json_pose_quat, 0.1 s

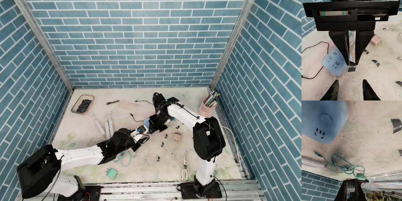R 286 -62 111, -14 46 -87, -82 -55 -17, 13. L 254 -17 123, 57 -67 -47, -81 -55 -19, 38. Camera -133 -47 881, 65 -2 -76, -3 -100 0
{"right": {"position": [0.286, -0.062, 0.111], "rotation": [0.182, -0.864, 0.436, 0.171], "gripper": 0.013}, "left": {"position": [0.254, -0.017, 0.123], "rotation": [0.165, 0.734, -0.442, 0.488], "gripper": 0.038}}

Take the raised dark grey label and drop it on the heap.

{"right": {"position": [0.286, -0.063, 0.111], "rotation": [0.183, -0.865, 0.436, 0.171], "gripper": 0.000}, "left": {"position": [0.255, -0.019, 0.121], "rotation": [0.165, 0.735, -0.443, 0.487]}}
